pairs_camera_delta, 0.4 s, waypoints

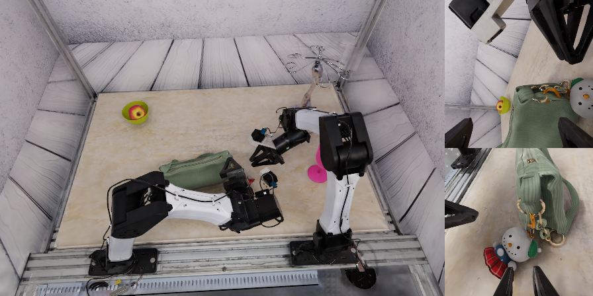R 112 46 935, -79 53 31, -20 -70 69, 18. L 40 70 845, -11 -69 72, 35 65 67, 86. Camera 892, -2 -56 -83

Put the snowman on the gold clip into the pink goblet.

R: position x=-8 y=-13 z=-9 rotation rx=+0.2 ry=-3.7 rz=+3.4 grip=-1 | L: position x=-1 y=-1 z=-3 rotation rx=+2.1 ry=-1.5 rz=+0.0
